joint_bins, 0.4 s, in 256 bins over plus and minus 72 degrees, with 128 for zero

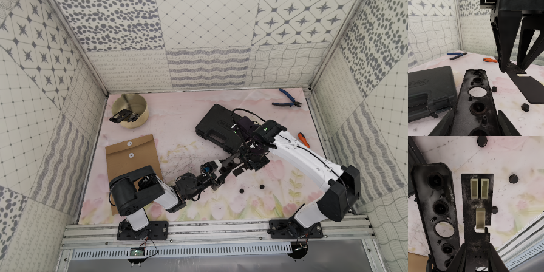R joints 41 88 81 -79 -1 97, 210 -119 166, 3 6 -100, -83 -55 -6, 24. L joints -60 98 17 77 -5 4, 213 -27 133, 58 -81 -6, -82 -58 -4, 49. Camera -139 38 977, 51 2 -86, -1 -100 -2

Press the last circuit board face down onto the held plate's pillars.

129 128 124 130 128 129 20 128 128 128 128 127 128 67
